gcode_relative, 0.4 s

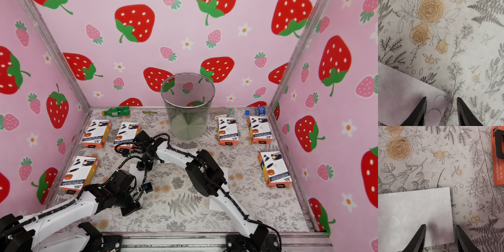R 339 177 26, 7 50 -86, 100 -9 2, 41. L 156 161 30, 17 -34 -92, -90 -43 -1, 42. Camera -116 -57 885, 63 0 -77, -1 -100 0

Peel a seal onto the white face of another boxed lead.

T1 G91 G1 X-2.3 Y-3.0 Z-6.3 A-1.1 B0.5 C-0.3 S41.7
T2 G91 G1 X0.4 Y0.5 Z-0.2 A0.0 B-0.1 C0.1 S41.5
